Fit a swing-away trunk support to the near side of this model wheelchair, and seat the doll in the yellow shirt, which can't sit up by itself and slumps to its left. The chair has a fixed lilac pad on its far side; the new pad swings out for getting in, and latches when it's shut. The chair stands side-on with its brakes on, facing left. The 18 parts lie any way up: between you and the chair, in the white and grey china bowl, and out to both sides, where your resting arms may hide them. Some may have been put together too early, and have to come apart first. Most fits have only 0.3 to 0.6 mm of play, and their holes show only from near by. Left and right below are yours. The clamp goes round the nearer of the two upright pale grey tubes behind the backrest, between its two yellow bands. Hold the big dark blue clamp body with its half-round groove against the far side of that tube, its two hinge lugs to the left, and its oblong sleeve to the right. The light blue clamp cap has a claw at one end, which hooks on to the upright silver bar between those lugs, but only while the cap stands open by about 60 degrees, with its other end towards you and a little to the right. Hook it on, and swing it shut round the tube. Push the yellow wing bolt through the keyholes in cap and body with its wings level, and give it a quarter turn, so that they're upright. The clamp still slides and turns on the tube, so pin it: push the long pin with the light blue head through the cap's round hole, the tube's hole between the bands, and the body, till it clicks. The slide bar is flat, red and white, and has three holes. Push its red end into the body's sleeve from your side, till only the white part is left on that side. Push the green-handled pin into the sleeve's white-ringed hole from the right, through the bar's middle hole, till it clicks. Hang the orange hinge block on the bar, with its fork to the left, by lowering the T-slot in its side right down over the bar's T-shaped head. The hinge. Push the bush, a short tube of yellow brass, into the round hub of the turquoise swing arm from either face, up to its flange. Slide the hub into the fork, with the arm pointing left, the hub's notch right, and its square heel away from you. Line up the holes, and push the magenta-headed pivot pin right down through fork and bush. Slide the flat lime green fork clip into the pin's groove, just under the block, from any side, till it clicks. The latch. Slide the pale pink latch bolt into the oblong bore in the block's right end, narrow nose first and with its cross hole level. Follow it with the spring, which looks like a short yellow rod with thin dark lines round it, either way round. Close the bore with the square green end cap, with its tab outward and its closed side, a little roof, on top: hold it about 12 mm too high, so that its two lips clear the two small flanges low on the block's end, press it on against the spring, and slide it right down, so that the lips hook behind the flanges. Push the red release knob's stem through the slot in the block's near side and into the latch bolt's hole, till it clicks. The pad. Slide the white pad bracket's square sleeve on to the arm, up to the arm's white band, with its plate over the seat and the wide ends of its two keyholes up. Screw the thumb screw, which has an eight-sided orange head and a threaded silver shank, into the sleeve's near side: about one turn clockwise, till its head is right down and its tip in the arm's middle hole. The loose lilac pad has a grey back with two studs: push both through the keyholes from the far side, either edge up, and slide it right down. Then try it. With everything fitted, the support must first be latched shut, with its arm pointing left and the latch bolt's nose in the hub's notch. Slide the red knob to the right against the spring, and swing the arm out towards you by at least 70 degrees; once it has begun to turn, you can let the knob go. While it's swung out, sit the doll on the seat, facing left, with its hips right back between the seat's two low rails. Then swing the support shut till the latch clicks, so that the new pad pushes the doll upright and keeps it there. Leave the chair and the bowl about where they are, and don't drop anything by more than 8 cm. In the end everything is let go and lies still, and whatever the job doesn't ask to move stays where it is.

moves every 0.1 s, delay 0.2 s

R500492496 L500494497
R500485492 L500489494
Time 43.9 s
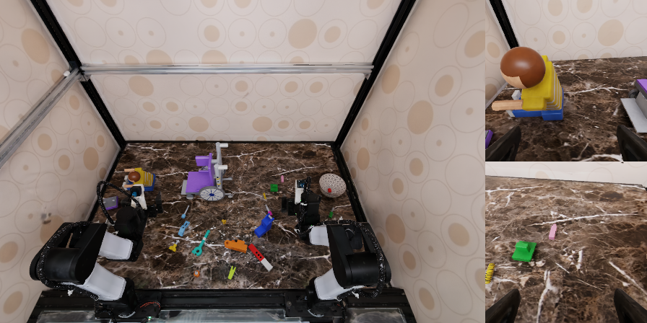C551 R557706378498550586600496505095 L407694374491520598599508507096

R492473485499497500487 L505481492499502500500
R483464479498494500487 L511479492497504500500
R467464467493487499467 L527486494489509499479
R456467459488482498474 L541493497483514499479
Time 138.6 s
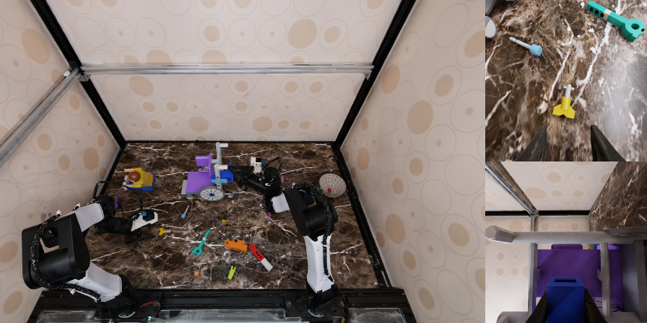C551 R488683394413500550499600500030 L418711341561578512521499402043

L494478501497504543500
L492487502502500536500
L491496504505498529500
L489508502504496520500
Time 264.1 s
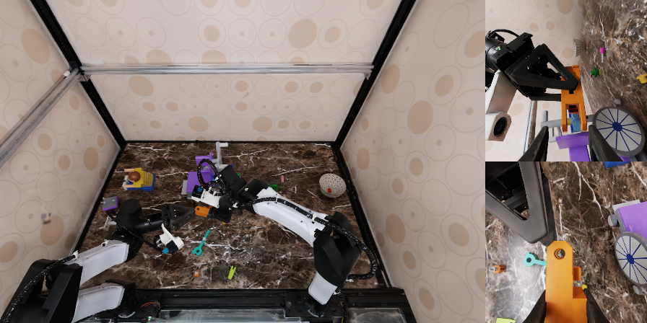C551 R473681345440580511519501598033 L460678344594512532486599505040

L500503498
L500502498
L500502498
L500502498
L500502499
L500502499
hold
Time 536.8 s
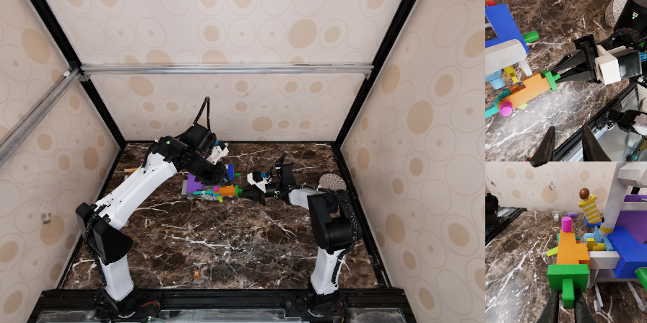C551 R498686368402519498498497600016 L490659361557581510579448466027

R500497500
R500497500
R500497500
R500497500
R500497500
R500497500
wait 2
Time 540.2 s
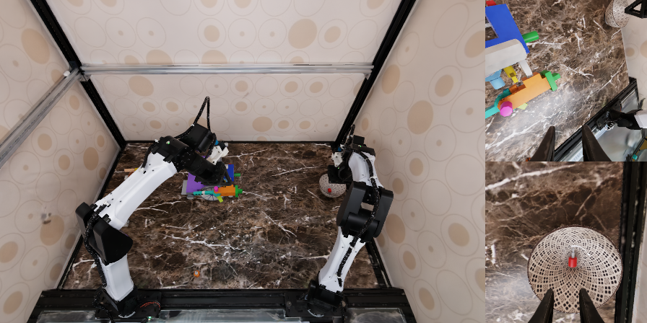C551 R599699390500597524600501495027 L490659361557581510579448466027

R504519498496502500500
R503518497496502500500
R503517497496501501500
R502518497496501501500
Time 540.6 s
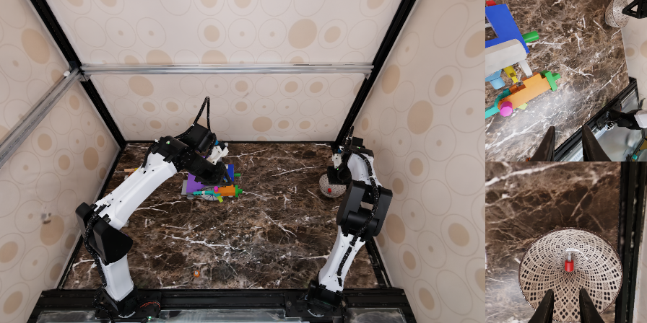C551 R599701391502597524600500494027 L490659361557581510579448466027

R502516497496501501500
R502511497
R502504498
hold
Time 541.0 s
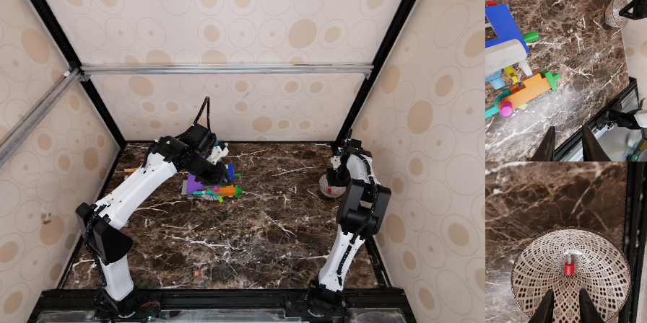C551 R600705390501598521600501493027 L490659361557581510579448466027

hold
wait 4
R499509501
R500517502501499499500
R500518502
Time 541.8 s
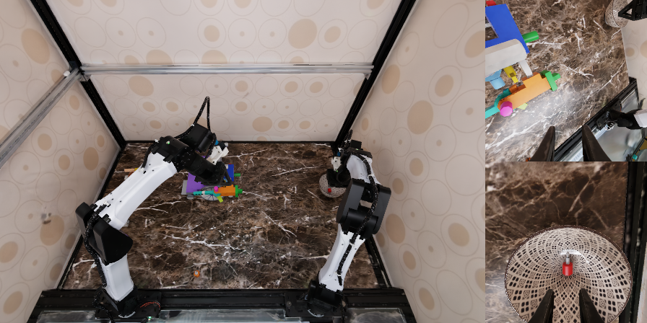C551 R600705390501598520600500492027 L490659361557581510579448466027

R500517505
R501515507
R500515507502499498500
R500515504
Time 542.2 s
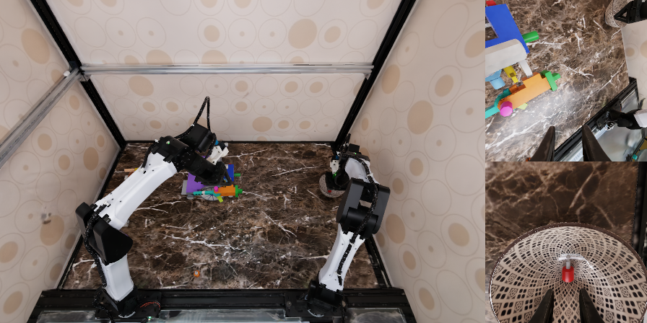C551 R600711390501598520600500492027 L490659361557581510579448466027

R500513504
R500509505
R500510504
R499511503
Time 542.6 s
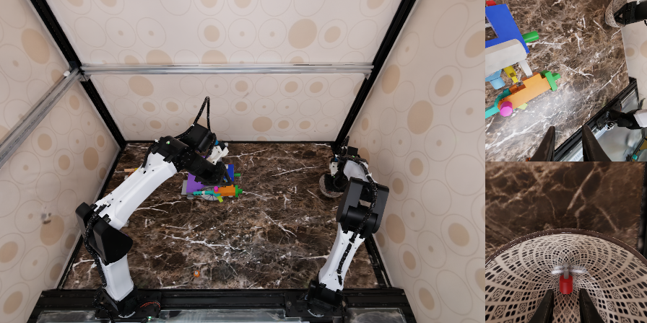C551 R600714390502598521600499492027 L490659361557581510579448466027

R499512502
R499510502
R498506502
R498504502
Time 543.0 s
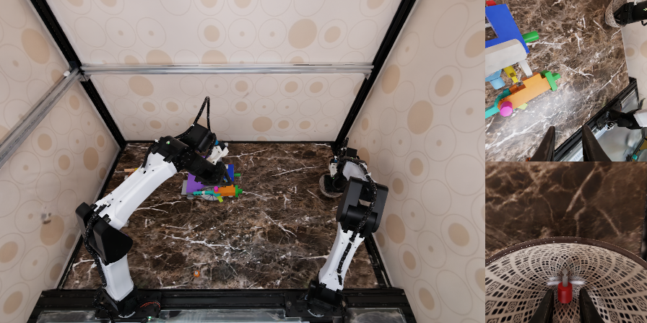C551 R601716391503598521600499492027 L490659361557581510579448466027

R498503502
R498503501
R498503501
R498503501
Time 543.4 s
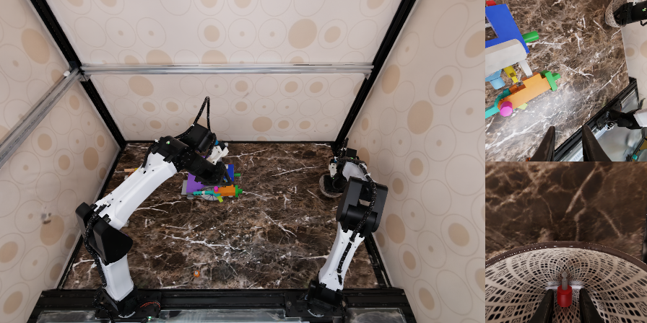C551 R601717391503598522600499492027 L490659361557581510579448466027

R498503501
R498502501
hold
R499500500500500500495
R499500500500500500495
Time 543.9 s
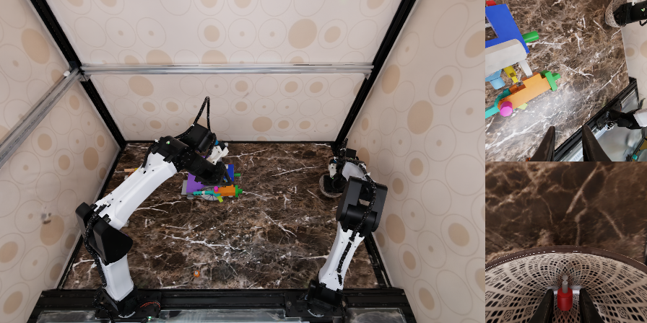C551 R601717391503598521600499492027 L490659361557581510579448466027

R499500500500500500490
R500501500500500500490
R500500500500500500490
R501500500500500500493
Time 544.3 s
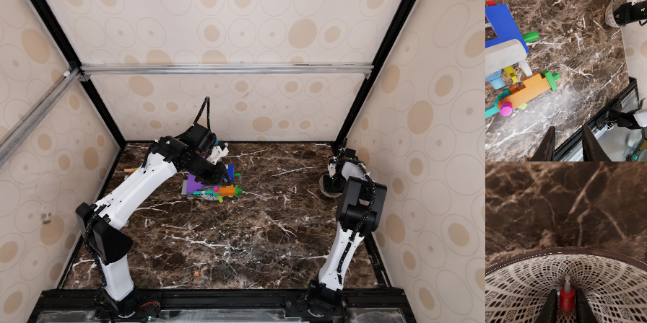C551 R600717391503598521600499493015 L490659361557581510579448466027

R501500499500500500494
R501500499500500500495
R501500499500500500495
R501500499500500499505
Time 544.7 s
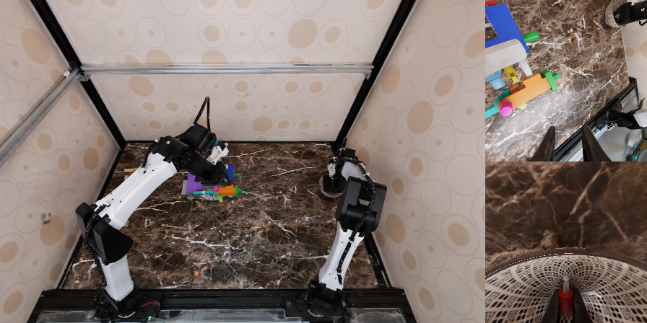C551 R600717391503598521600499493013 L490659361557581510579448466027

hold
hold
hold
R500487500
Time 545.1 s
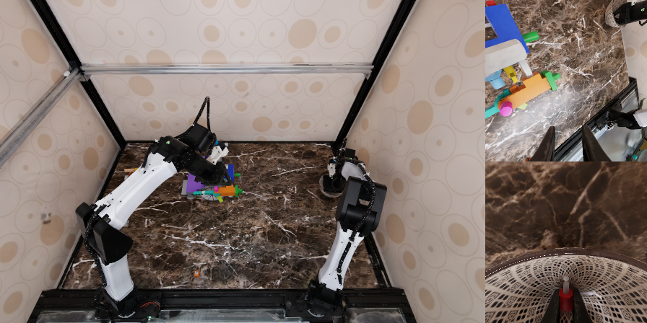C551 R600717391503598521600499493013 L490659361557581510579448466027

R500473500
R495451501
R491429504501498500500
R463432504501494500500
R435443499500489501500
R412465489498486501500
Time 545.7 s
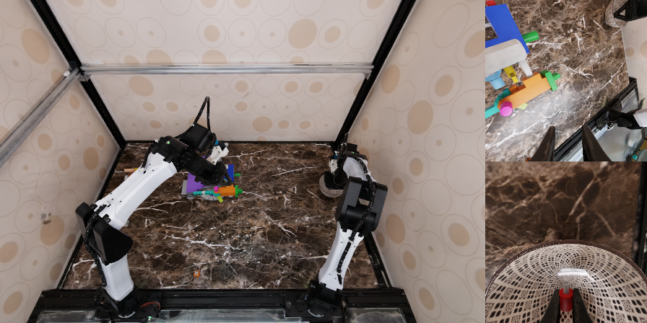C551 R600709393503598520600498494013 L490659361557581510579448466027

R407481484497485502500
R413493475497486501500
R420498473498488501500
R427499471500488500500
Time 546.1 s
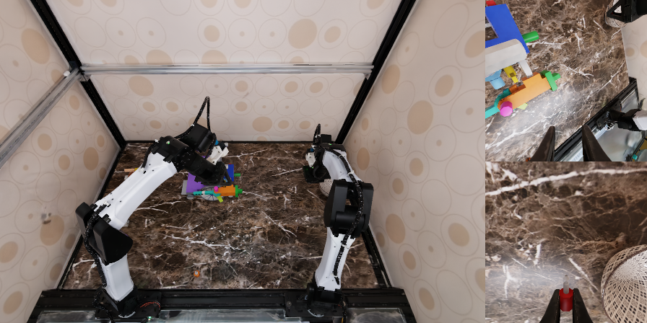C551 R568703390498599516599500515013 L490659361557581510579448466027

R430497473502489500500
R440497474504490501500
R448498476504491501500
R464503483505494501500
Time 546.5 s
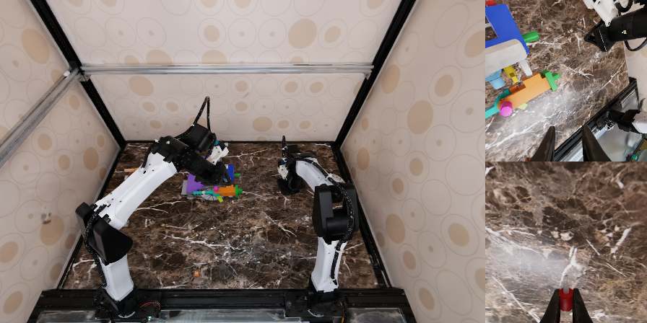C551 R544709377496600508595501531013 L490659361557581510579448466027

R474508490505497501500
R486509498506499501500
R493507505506501501500
R496499509507501502500
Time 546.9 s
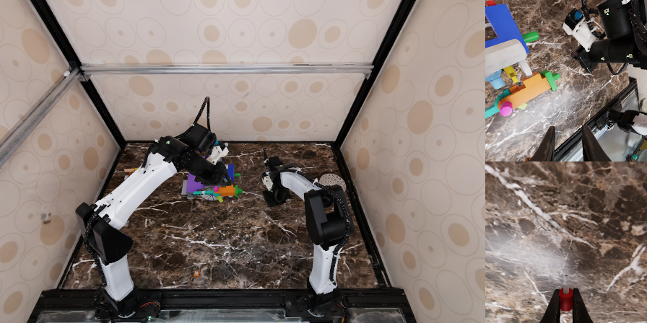C551 R534716370496600506593502538013 L490659361557581510579448466027

R497494509506501502500
R497493506504501501500
R498491505503501501500
R498491504
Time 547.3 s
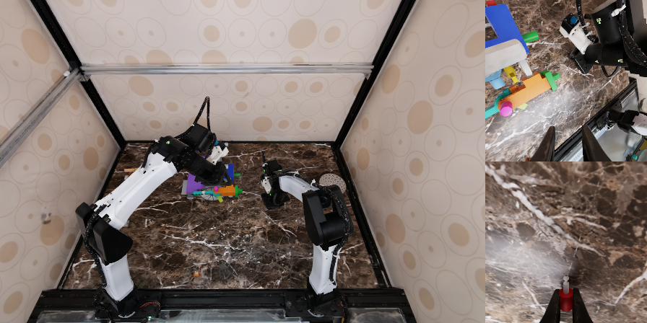C551 R534718371495599510593501537013 L490659361557581510579448466027

R498491503
R498491503
R498492503
R498492503
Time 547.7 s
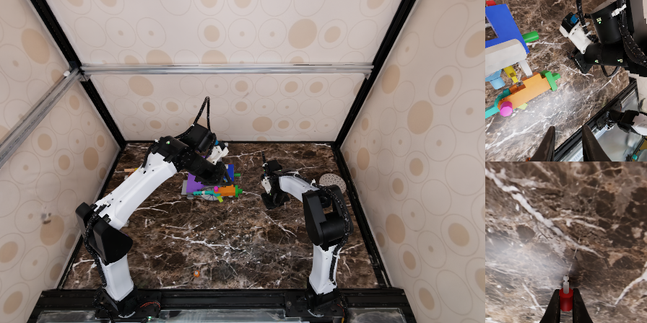C551 R534718371495599510593501537013 L490659361557581510579448466027

R498492503
R499494503
R499496502
R500498502
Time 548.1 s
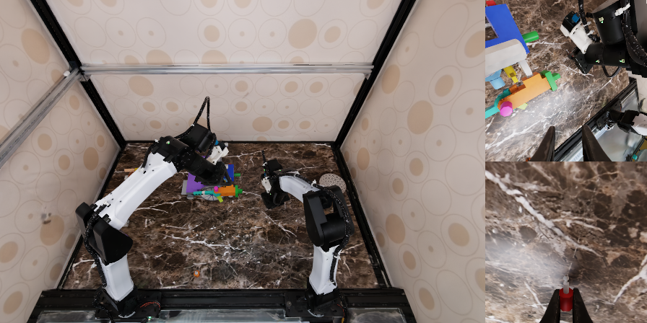C551 R533716371495599511593501536013 L490659361557581510579448466027

hold
hold
R500503501
R500506500
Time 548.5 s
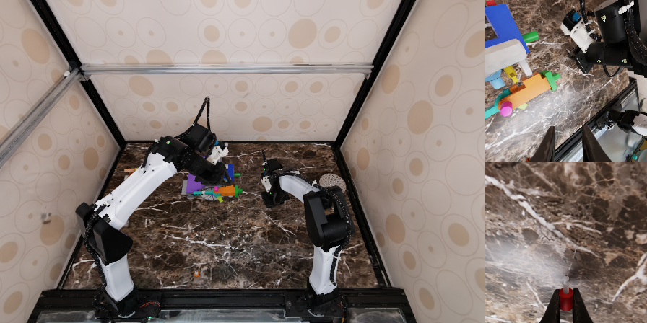C551 R533715372494599512593501536013 L490659361557581510579448466027

R500508500501500500500
R500511499
R500514498
R500515496500500500500
R501514495
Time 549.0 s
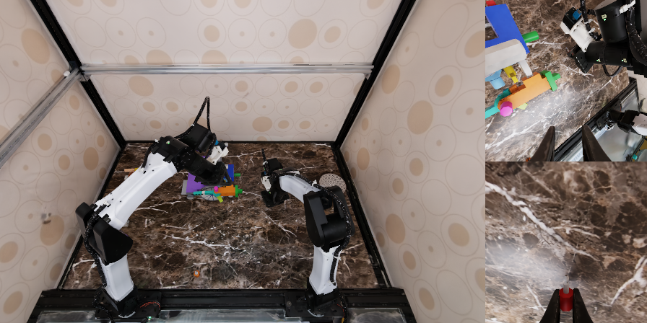C551 R533716373494599514593500537013 L490659361557581510579448466027

R501513495
R501510495
R501510495
R502510494
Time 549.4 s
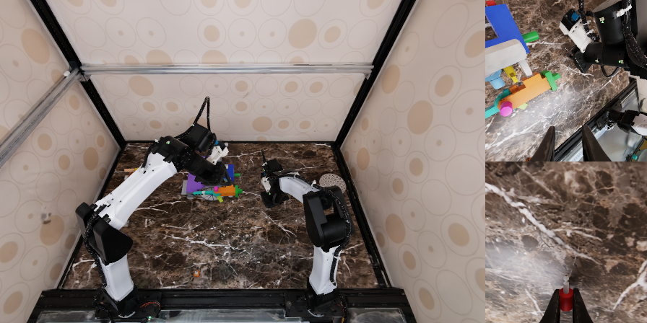C551 R532717374493599516593500537013 L490659361557581510579448466027

R502510494
R502509494
R501506497
R500505498
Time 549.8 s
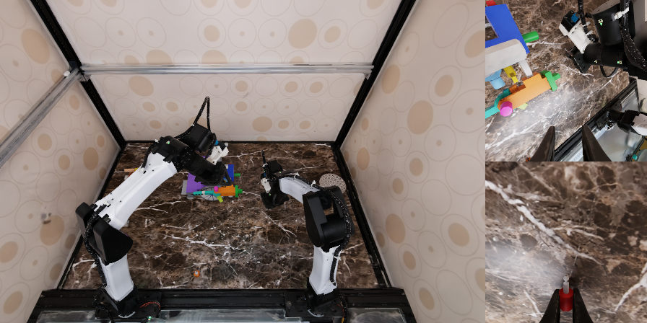C551 R533718372494599515593500537013 L490659361557581510579448466027

R500504499
R500504499
R500503498
R500503499
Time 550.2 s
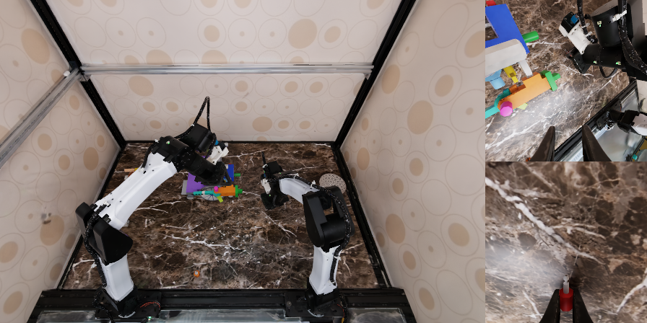C551 R533718372494599515593500536013 L490659361557581510579448466027

R500503499
R500503499
hold
hold
R500499500500500500514
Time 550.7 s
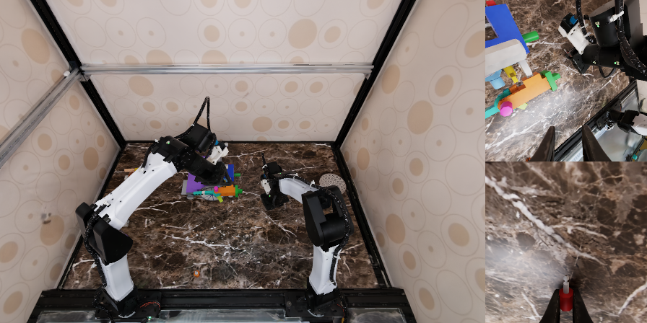C551 R533719372494599514593500537013 L490659361557581510579448466027

R500499500500500500510
R500499500500500500506
hold
hold
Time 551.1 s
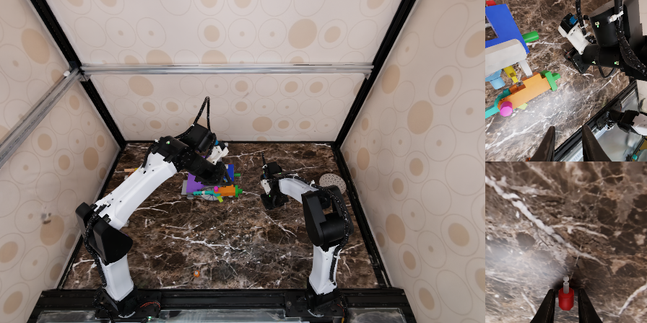C551 R533719372494599514593500537023 L490659361557581510579448466027

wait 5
R501487498
R502474497
R502470498509500504500
R502467501518500508500
R503475500527501512500
R503485504532501514500
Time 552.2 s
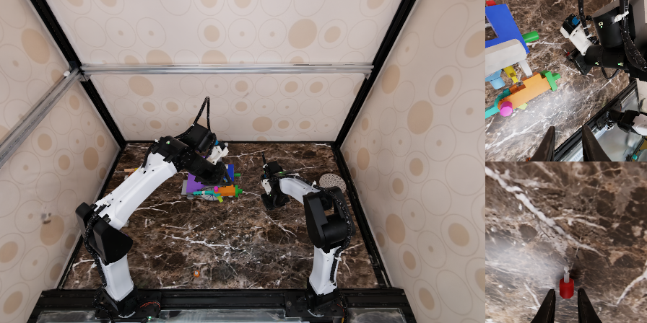C551 R533716370494599515593500537023 L490659361557581510579448466027

R502490506535500515500
R501487511538500516500
R500479511541499517500
R499472510544499517500
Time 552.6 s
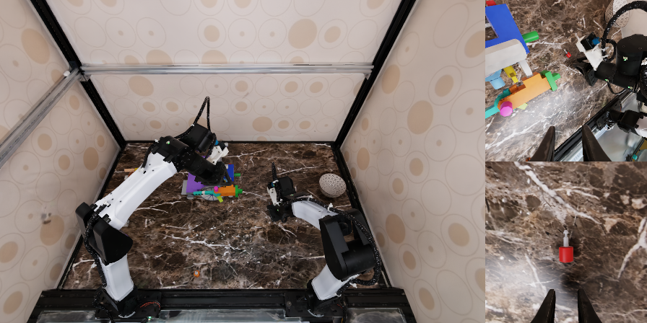C551 R537717362486592536594501535023 L490659361557581510579448466027

R499467508543498515500
R498463507542498514500
R496464513537498512500
R495466517533498510500
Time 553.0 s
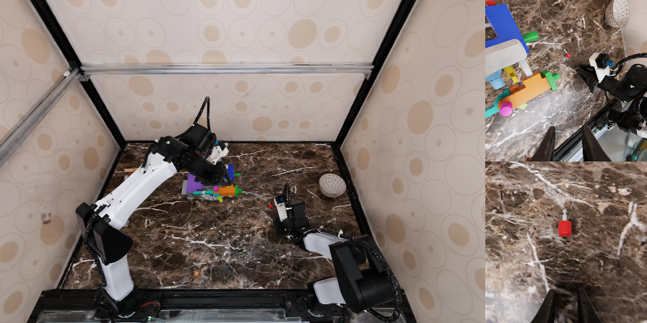C551 R539718355475573563594502535023 L490659361557581510579448466027

R492470526526498507500
R491477528520499505500
R492480527515499504500
R493481525513499503500
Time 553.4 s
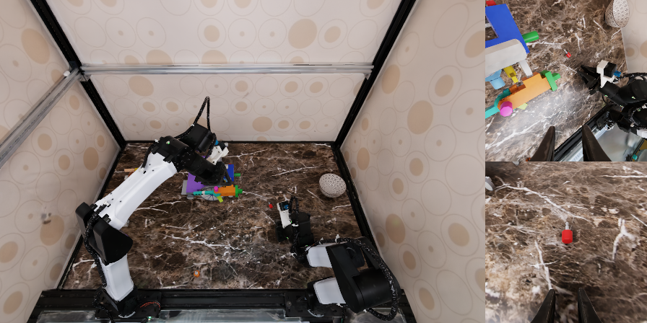C551 R539717356470560574593502536023 L490659361557581510579448466027

R494478523512499503500
R495478519511499503500
R496480514510499502500
R497482511509499502500
